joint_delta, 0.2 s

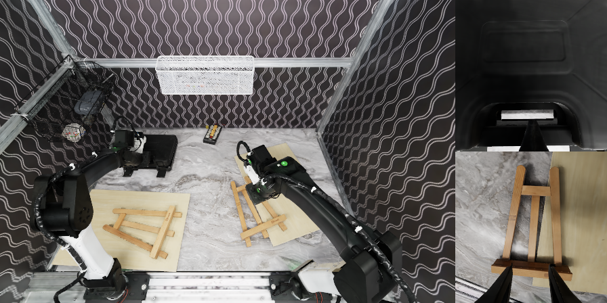R joints 29 81 72 -66 1 3, 260 -167 160, 23 11 -97, 43 -90 0, 40. L joints 2 109 75 -23 3 3, 475 317 77, 55 -2 -84, -3 -100 0, 0. Camera -56 -62 800, 63 0 -78, 0 -100 0

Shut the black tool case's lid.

R500500500500500500501 L506514461549503505500
